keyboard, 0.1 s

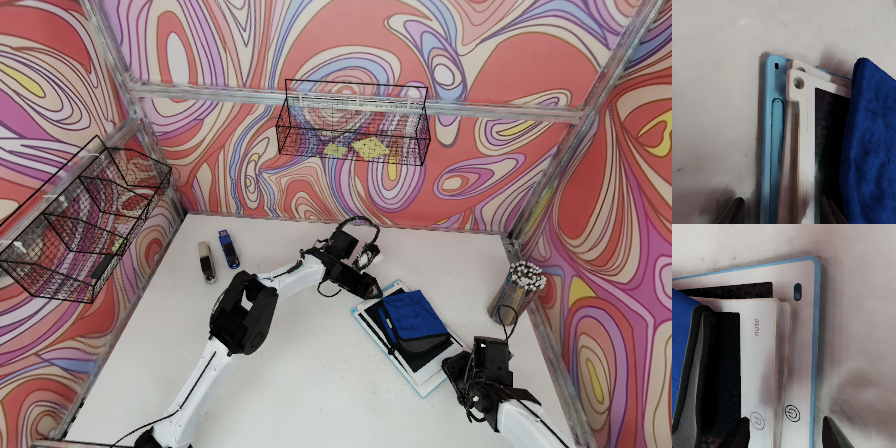R 293 823 321, -8 82 57, 50 53 -69, 42. L 124 831 542, 73 68 1, 51 -54 -68, 40. Camera 856, 1 71 70, 100 -2 0

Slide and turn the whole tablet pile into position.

R> f5 s1 k1 x1 L> f6 w1 j1 x1
